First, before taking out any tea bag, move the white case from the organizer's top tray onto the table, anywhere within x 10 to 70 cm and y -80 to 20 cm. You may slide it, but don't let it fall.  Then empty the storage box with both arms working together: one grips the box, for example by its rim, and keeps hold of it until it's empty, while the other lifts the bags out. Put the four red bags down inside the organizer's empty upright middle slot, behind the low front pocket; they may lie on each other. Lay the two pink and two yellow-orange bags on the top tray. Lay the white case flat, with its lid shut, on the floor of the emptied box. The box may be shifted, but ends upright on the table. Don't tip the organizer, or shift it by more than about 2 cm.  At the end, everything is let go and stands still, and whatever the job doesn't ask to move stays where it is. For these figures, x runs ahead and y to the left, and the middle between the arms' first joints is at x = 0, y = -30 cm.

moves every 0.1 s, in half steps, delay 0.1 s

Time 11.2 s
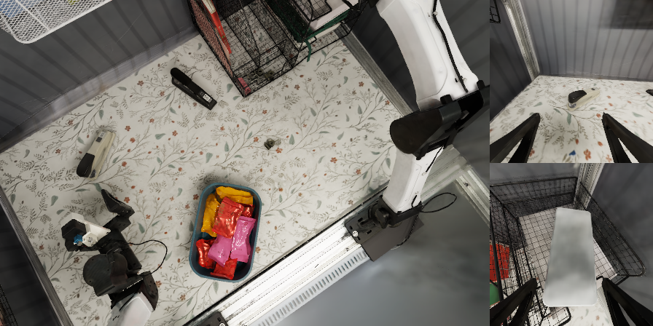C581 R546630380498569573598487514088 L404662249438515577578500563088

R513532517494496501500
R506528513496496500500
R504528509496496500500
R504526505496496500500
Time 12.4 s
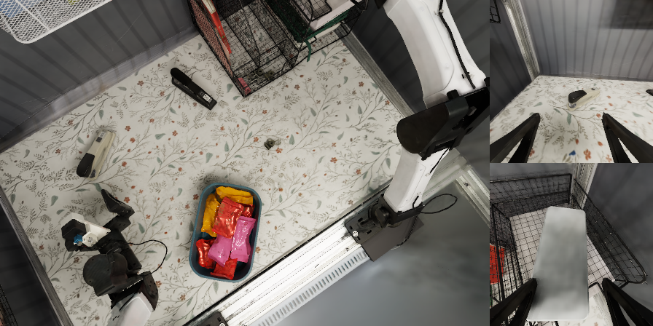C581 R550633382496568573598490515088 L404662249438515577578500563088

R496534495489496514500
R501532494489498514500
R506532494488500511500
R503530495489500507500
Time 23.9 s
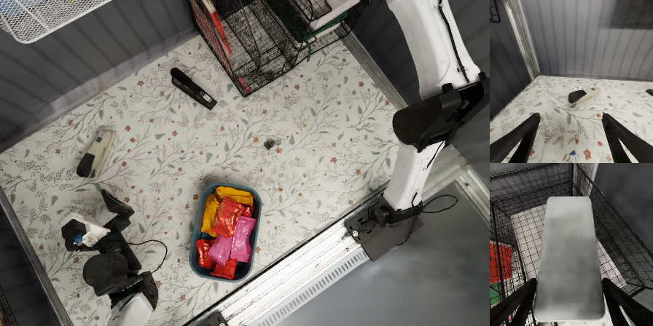C581 R550636384490573568599499516087 L404662249438515577578500563088

R507490500
R506492501506502499500
R507498500504502498500
R508502498
R509500496502502497500
R509500496
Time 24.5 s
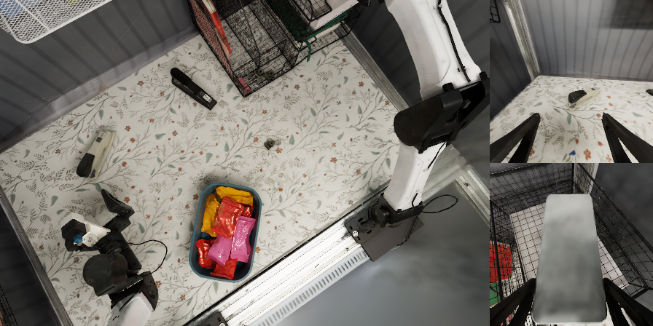C581 R550638384489572568599499516088 L404662249438515577578500563088

R509498496
R509500496499502497485
R509498496499502497485
R509500496499502497486
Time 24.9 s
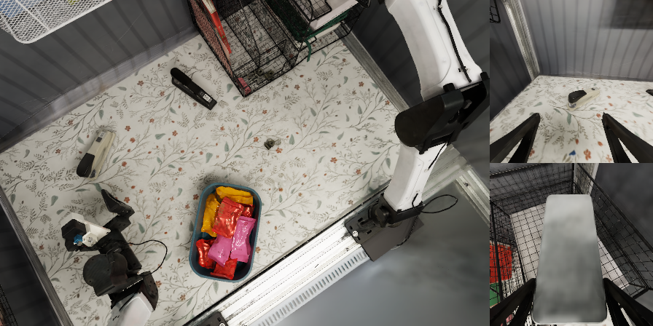C581 R550638384489572568599499516087 L404662249438515577578500563088

R509498496499502497486
R509498496499502497486
R509500496
R507500497
R507500497
R507500497
R507500497
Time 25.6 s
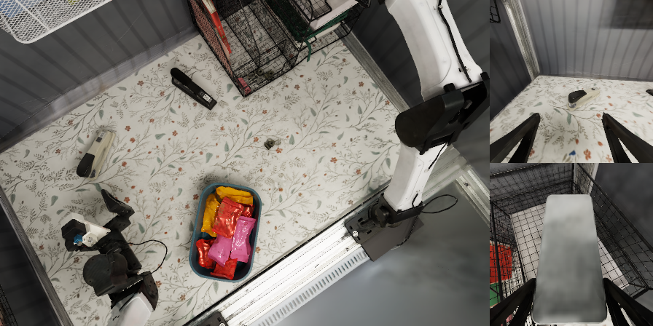C581 R550638383489572568599499516087 L404662249438515577578500563088

R507500497
R507500497
R507500497
R505500496
R505500496
R504500498
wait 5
R502496501
hold
hold
R502496501
hold
hold
hold
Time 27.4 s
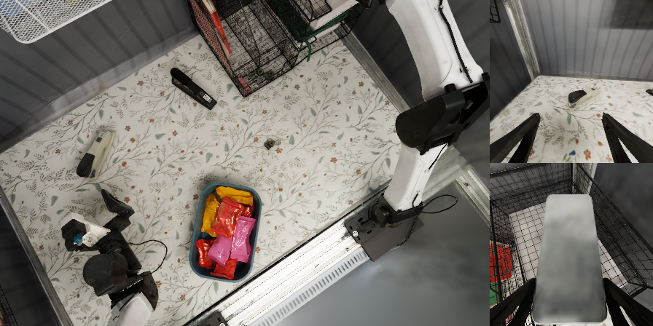C581 R550638383490573568599499515087 L404662249438515577578500563088

hold
hold
hold
hold
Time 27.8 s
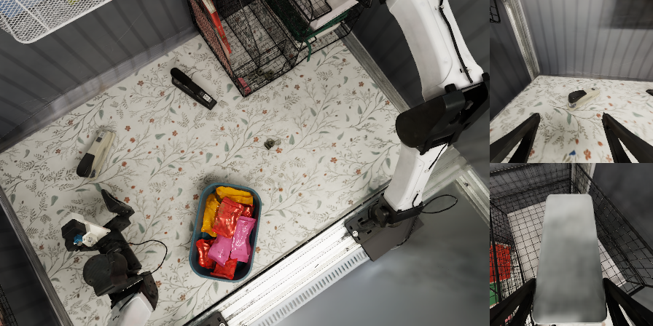C581 R551637383491573568599499515087 L404662249438515577578500563088

hold
R496476495502498501490
R495454490504498500490
R496442469508496503490
R494434456515492507490
R506432419515488507490
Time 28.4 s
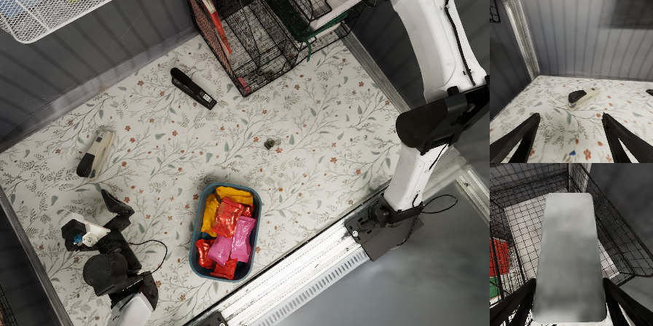C581 R553637378493576564599496514087 L404662249438515577578500563088

R516424392515484507490
R521422388518480509490
R521420395523480512490
R525430400528478515490
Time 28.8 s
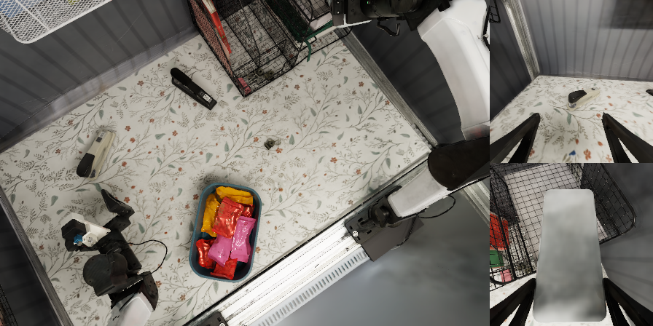C581 R561635355493581559598494519087 L404662249438515577578500563088

R527436401530478516490
R531450397529480518490
R534462394525484516490
R524456413531488515490
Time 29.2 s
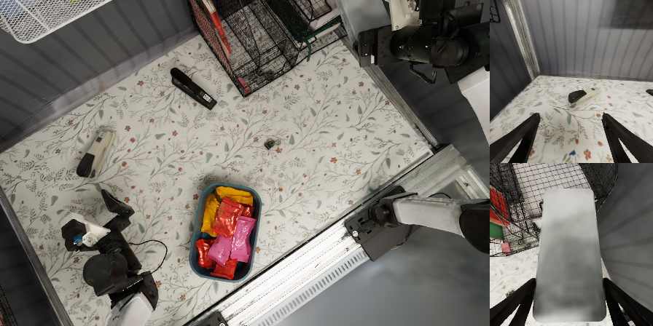C581 R573635332490581557597496523087 L404662249438515577578500563088

R513450435534490514490
R465472462535482515490
R427500478535472515490
R399534484534466517490
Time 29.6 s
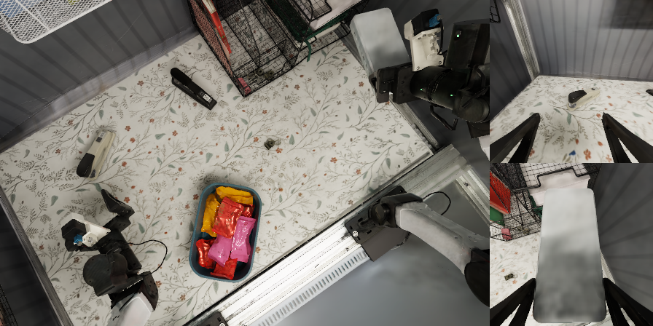C581 R576639316488580559597496526087 L404662249438515577578500563088

R389542489538464519490
R395542494538468522490 L540536481479514480500
R399538496537472523490 L580570463458528462500
R405518512541478525490 L612556438455536455500
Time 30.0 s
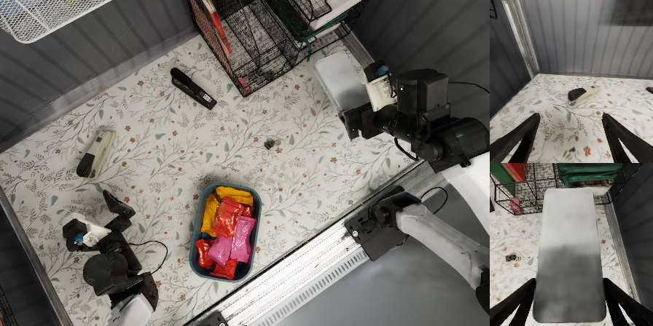C581 R564659304478582553590496544087 L407665247441524577580500560088

R408502523541484528490 L627534429460538454500
R404484532544488532490 L631528422463536453500
R399476533546488536490 L634534421462534451500
R409492525542488535490 L638542423461534450490
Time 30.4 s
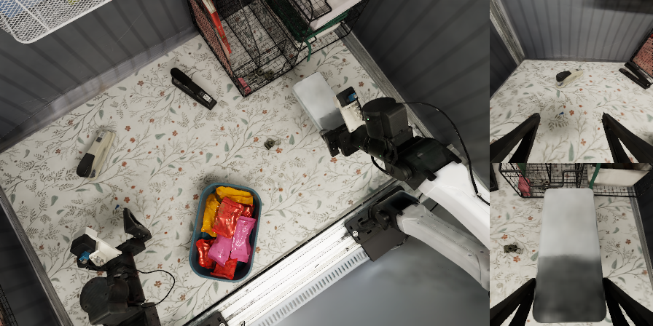C581 R556671300472579554585495552087 L423660237459538583588492547088

R422512519534488533490 L638542423461534452490
R440508524530494531490 L633540427463532453478
R446490534530496531490 L626532430467530455483
R448474541531498534490 L617530437471528460475
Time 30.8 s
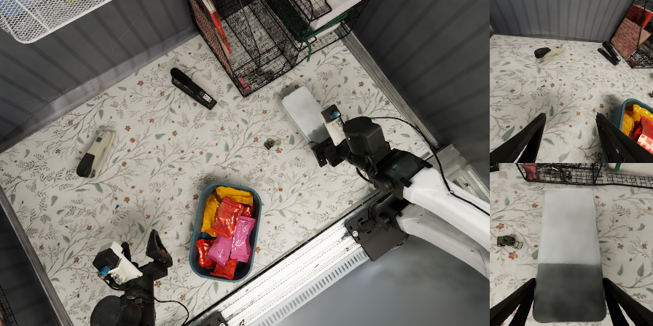C581 R553684296470579553583494555087 L442662228481555581592481535062

R447472543529498532490 L611532440473528464483
R452478536525496528490 L597528450478526472481
R455482531520496524490 L583520462483524478490
R456478529518496523490 L554512475490516486494
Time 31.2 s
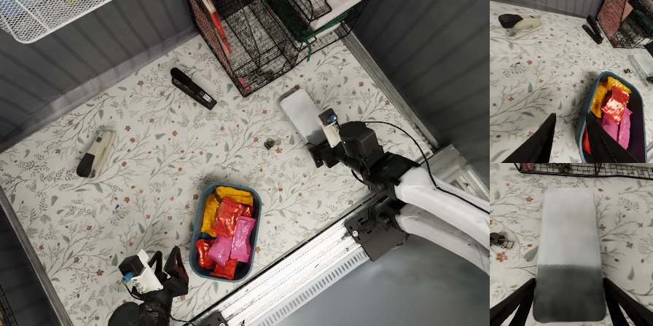C581 R552689298469577555584495554087 L456666221499564577593471525036

R463484522513496520490 L531506484494508491500
R469492516509496515490 L515502491496504495500
R472500511506496513490 L510500495
R476498508505496510490 L508500495
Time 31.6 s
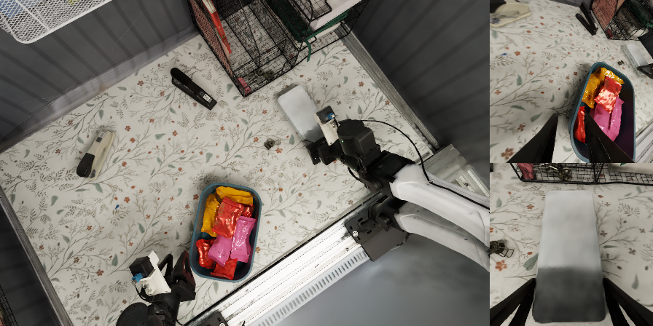C581 R550689300467575557584496554087 L459666219503566575592470523036

R479498503504496509490 L509496496
R482498498503494507490 L508496498
R484498499503494507490 L507496500
R484498499503494507490 L502494501
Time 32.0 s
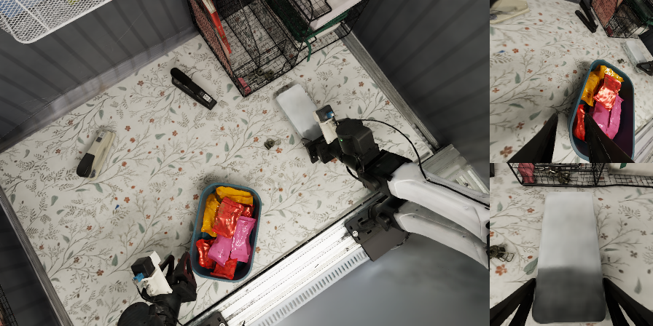C581 R550689301466574558585497553087 L460667219504567574592469523036

R482498498503494507490 L501494503
R482498498503494507490 L501494503
R484498499503494507490 L499494502
R484498499503494507490 L499496502
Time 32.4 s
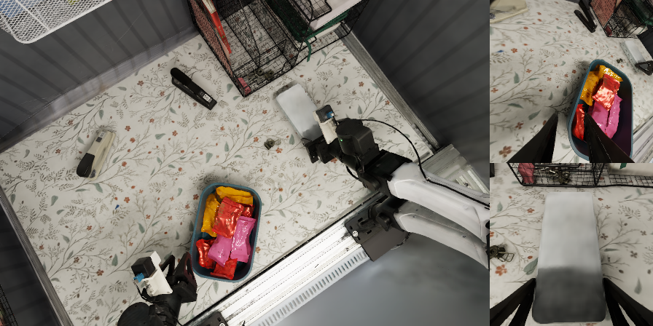C581 R550689301466574558585497553087 L460667219505567574592469522036

R484498499503494507490
R482498498503494507490
R493496500502498501514
R503496502502502497500
R503496502
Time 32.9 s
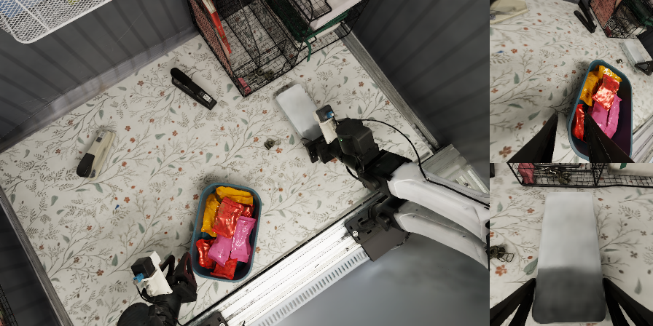C581 R550689301467575558585497553088 L460666219505567574592469522036

R503496502
R496494502
R493492503
R494488499502496501500 L497508501504500500500
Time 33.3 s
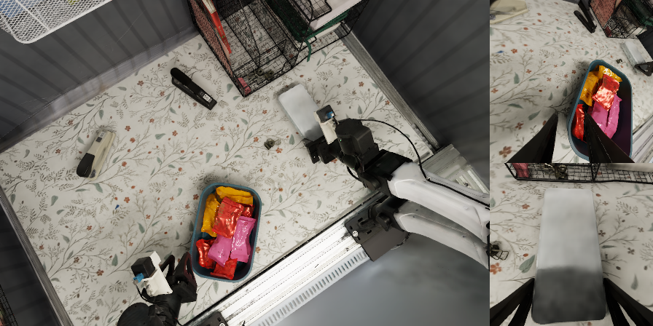C581 R551690300469576558585495552088 L460666219505567574592469522036

R497486493498496499500 L497518501506500501500
R497480493 L503534502506502501500
R493474496499496502500 L507552500
R487460501 L512554500
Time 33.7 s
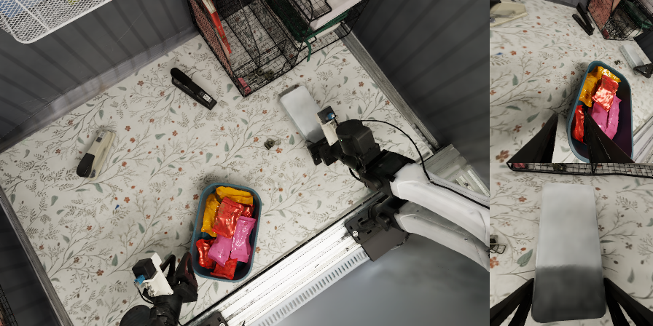C581 R554690298473579555585493552088 L461669219505564577593468521036

R482446506503496507500 L512550503
R482440506503498507500 L512548500500500500500
R482436506503498507500 L510552495496500500500
R480420497502488504500 L506542494
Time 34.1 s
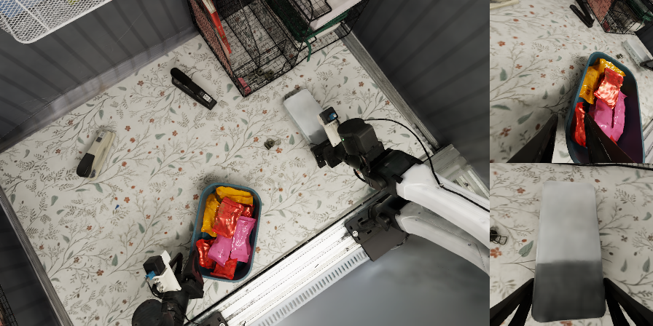C581 R556686296477583551585492553088 L464675218508565576593468518036

R478406491499478502500 L502530497
R446388478497450498495 L497520498
R418384465490426494495 L495518497
R394406443485402490494 L496520495496498502495
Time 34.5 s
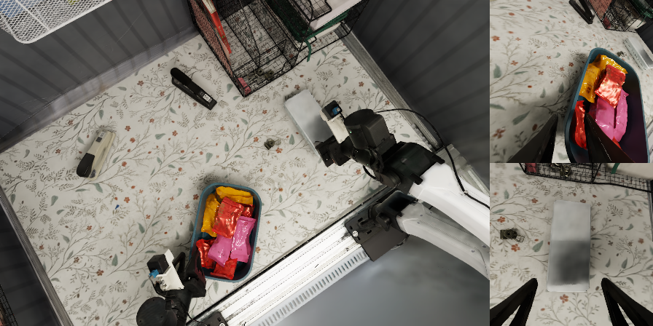C581 R553671294474585545575488565084 L464676218508565576593467518036

R386432426479388489500 L496520495496498502495
R386458410476380490500 L496518495496498502494
R388464404475376494500 L498512496499498502494
R384462402475374503495 L498506499500498500494
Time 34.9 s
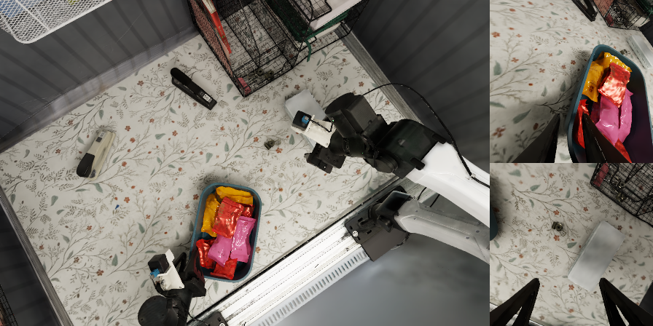C581 R539663284468593517530493595080 L464679218507566575593468519027

R384460402474372512495 L500502500500500500494
R383462401471372520495 L501498503502500501494
R383464396468374525500 L502498501500500500494
R379468396466374535500 L500498500500500500494
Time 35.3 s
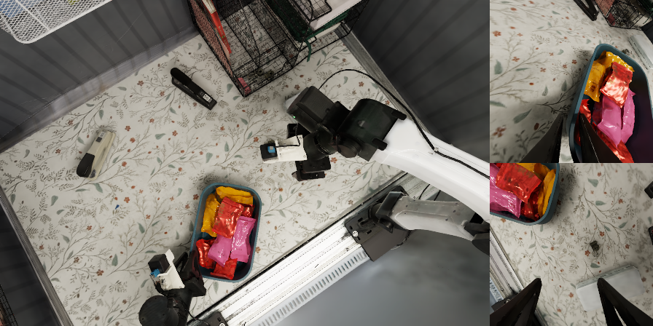C581 R525660272471594483470508595074 L464679218507566575593469519019

R376470396465376544500 L500500500500500500494
R380498401460388546500 L500500500500500500494
R384522406457400542500 L498500499500500500495
R403538421460424534500 L498500499498500499495
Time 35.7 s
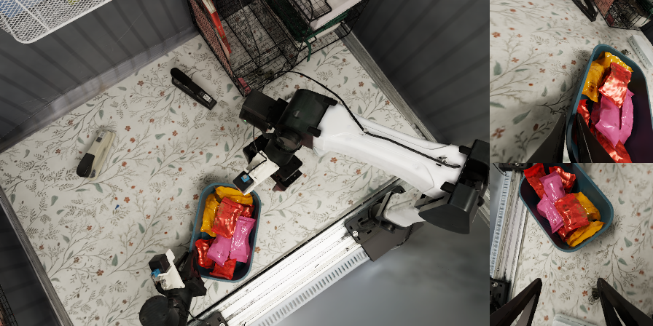C581 R508662262479586453423515562074 L464679218507565575593468519011

R420540436466446528500 L498500499498500499495
R449512454475468525500 L501500498498500499495
R462490467482484522500 L501500498498500499495
R471476475486492519500 L501500498498500499495
